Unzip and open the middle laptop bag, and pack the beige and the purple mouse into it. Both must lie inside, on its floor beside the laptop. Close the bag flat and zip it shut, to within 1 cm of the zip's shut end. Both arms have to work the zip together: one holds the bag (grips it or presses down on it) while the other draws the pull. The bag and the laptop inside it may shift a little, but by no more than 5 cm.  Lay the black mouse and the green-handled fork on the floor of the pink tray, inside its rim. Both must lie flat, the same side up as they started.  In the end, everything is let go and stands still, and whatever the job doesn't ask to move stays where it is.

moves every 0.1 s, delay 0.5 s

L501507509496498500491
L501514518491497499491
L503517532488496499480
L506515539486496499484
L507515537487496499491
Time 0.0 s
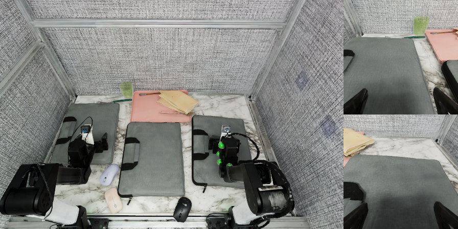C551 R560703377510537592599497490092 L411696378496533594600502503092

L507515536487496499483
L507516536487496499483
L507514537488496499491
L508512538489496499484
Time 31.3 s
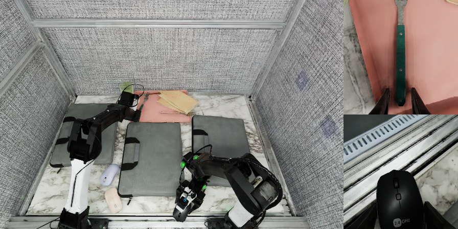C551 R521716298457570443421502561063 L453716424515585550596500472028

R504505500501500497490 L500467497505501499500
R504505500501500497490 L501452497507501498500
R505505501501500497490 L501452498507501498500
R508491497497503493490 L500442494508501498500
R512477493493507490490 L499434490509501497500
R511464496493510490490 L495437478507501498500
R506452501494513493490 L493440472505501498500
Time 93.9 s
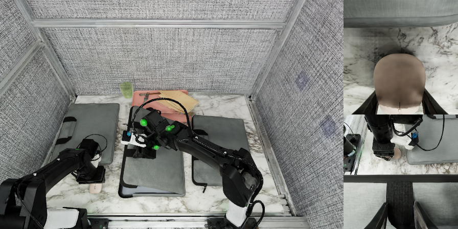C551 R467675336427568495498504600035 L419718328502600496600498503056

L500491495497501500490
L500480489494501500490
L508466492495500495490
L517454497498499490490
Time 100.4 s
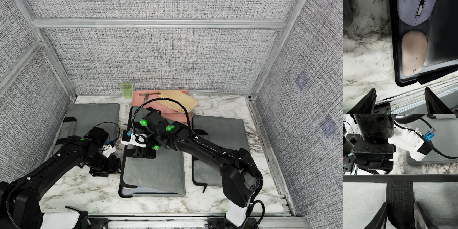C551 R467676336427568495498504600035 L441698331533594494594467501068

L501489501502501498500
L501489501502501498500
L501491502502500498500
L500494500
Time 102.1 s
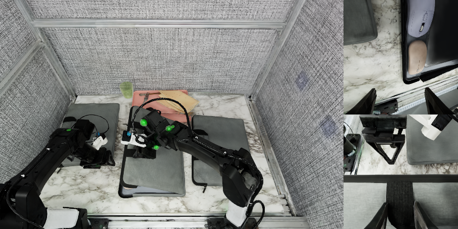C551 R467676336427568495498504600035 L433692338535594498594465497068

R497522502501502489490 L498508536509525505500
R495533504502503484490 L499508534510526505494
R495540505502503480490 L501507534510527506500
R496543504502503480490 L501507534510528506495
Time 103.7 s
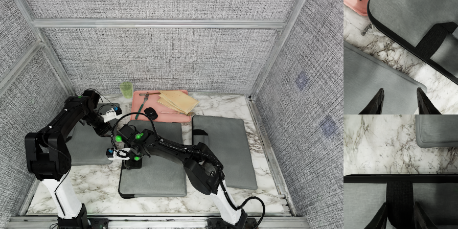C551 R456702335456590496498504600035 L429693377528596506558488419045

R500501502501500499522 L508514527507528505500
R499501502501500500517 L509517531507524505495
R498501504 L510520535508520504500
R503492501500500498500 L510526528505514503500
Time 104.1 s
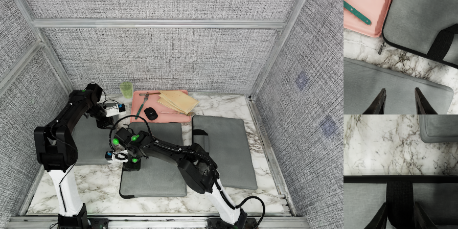C551 R455707335462593496498504600035 L429693389527596511532502405038

R509482497498500495500 L511531519503509502500
R508468503499507497500 L511531510500505501500
R505457509500515500500 L511530507499503501500
R503462511501515501500 L510528503498502501500
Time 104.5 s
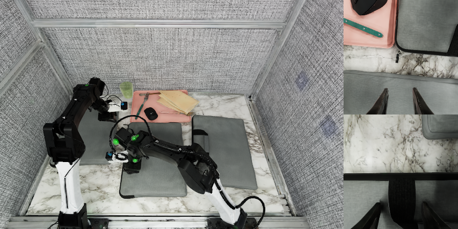C551 R456707334464593495499505600055 L429694400527595516508514401032

R508468514500519502500 L509532500497502501500
R513473517500522502500 L509534498496501501500
R519479518500526501500 L508533497495501501500
R521478518500528501500 L508530497495501501500
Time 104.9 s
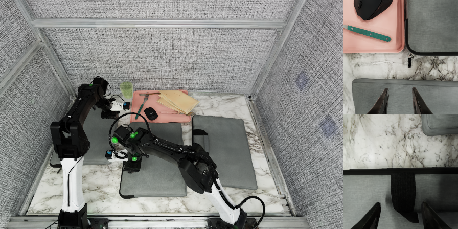C551 R457703334468595494503507600056 L430698406527595518500519402031

R522477516500528501505 L507527498496501501500
R522477516500528501505 L507525497496501501500
R523479516500528501500 L506523497496501501500
R524481516500528500500 L506522497496501501500
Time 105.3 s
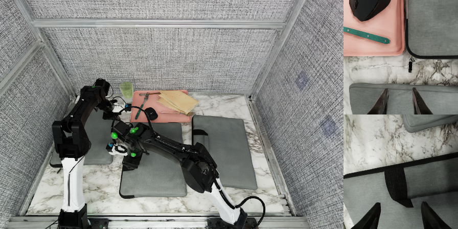C551 R458698337470595498521509597056 L431702406527595518499519402031

R524482515500528500500 L506521497496501501500
R523482515501528500500 L506521497496501501500
R524482514501528500500 L505519496496500501500
R524483515501528500500 L503513497
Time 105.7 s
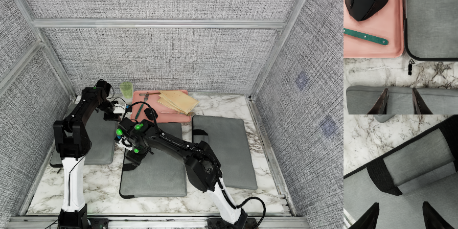C551 R463697341474597503547510588060 L432704407527595517498519402031

R521484516501524500505 L500504499
R519487517501520501505 L498499502
R516492515501517500500 L498498501
R513498513500515499500 L499498501
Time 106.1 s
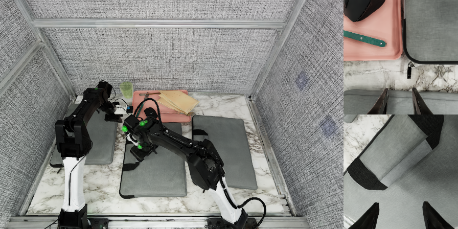C551 R467697345479598506567510574060 L433706407527595516497517402031

R508498510501511499500 L499498500
R504502507501507499500 L499498500
R502506506501504499500 L499498500
R501506506501502499500 L499498500
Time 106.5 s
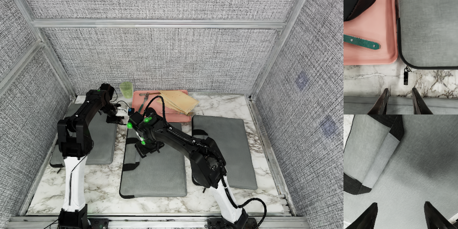C551 R473697350485599508584509554064 L434710406526596513496515401031

R501506506501501499500 L499498500
R500507506500500499500
R500506506
R500505506501500499500
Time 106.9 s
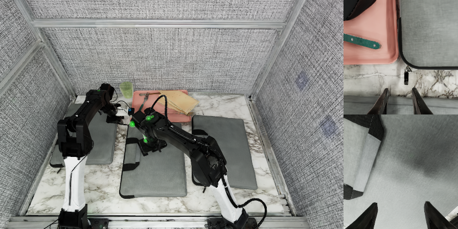C551 R475698352488599508589507544064 L434710406526596514497515401031

R500504506
R500502507501500500500
R500500507
R499498507
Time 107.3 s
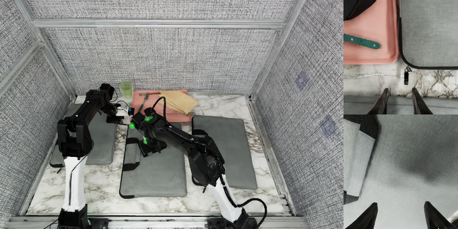C551 R475701352491599506590506543064 L434710406526596514497515401031

R500496506
R499495507503500501500
R499495507503500502500
R499495506503500501500
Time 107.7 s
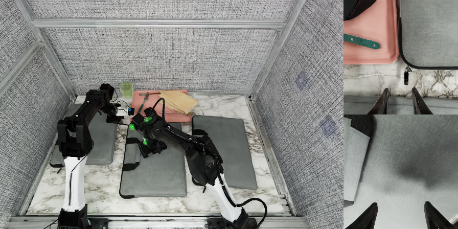C551 R475703352492600505590505543064 L434710406526596514497515401031

R499496505
R498496504
R498496503
R498497502
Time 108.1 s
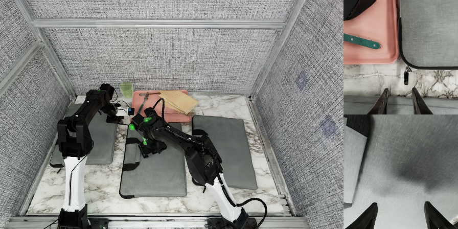C551 R475704352493600504590505543064 L434710406526596514497515401031

R499497501
R499498500
R499498500
R500498500
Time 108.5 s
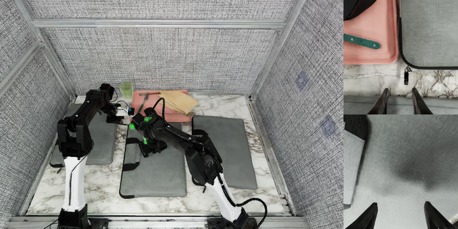C551 R476704353493600505590504542064 L434710406526596514497515401031

R500498500
R500498499
R500498499
R500498500
R500498499
R500498499
hold
R501502499499500500500 L504502501501498499500
R502507498 L507505502501496499500
R503511498498500498500 L507510500501496499500
R505515497497500498500 L507511500501497499500
R506516497496500497500 L506509501
R506520496496500496500 L505506502
R506519496496500497500 L503503502
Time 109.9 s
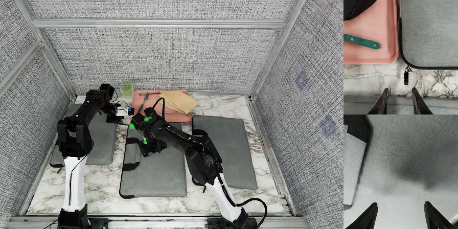C551 R475704354493600506590504543064 L434710406526596514498515401031

R506521496496500496500 L503503501501499500500
R507523495495500496500 L503502500
R506522496496500496500 L503502499
R506524496495500495500 L503502499
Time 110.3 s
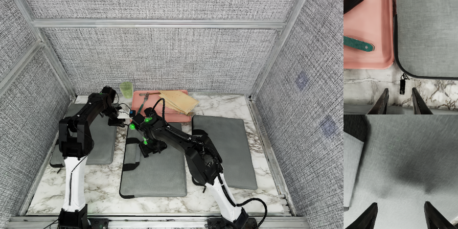C551 R476705353493600506590504543064 L435715405526596513500513401031

R507525496495500495500 L503500499
R506524496495500495500 L503498501
R506523496495500496500 L503498500
R506522496495501496500 L503498500
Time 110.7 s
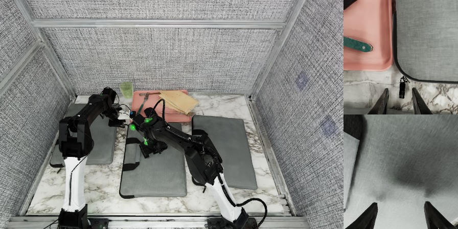C551 R476706353493600505590504543064 L435716405526596513501513401031

R506522496495501496500 L502498500
R506522496495501496500 L501498501
R505522495495501496500
R505519495496500496500
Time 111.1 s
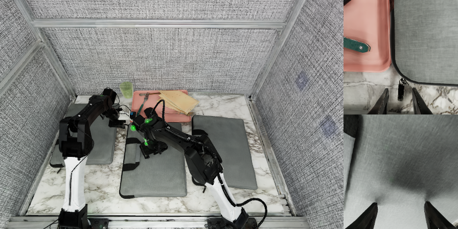C551 R476707353494600505590503544064 L435717404526596513501513401031

R505517496496500496500
R505516496497500496500
R504515496497500496500
R504515497497500496500
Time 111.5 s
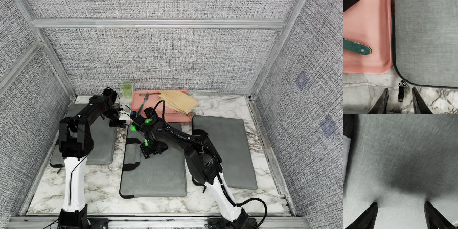C551 R477708353494600504590503544064 L436716405527595514501514401031

R504515497498500496500
R504515497498500496500
R504515497498500496500
R504515497498500496500
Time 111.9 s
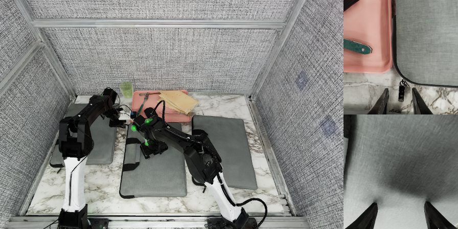C551 R477708353494600503590504543064 L436716405526595514501514401031

R504515497498500496500
R504515497498500496500
R504515496498500496500
R504515496497500496500
R505515496497500496500 L500500499499500500468
R505515496497500496500 L500500499499500500468
R504515497498500496500 L500500499499500500488
R504515497498500496500 L500500502500501500492
R504515497498500496500 L500500502500501500492
R504515497498500496500 L500500502501501500492
R504515496498500496500
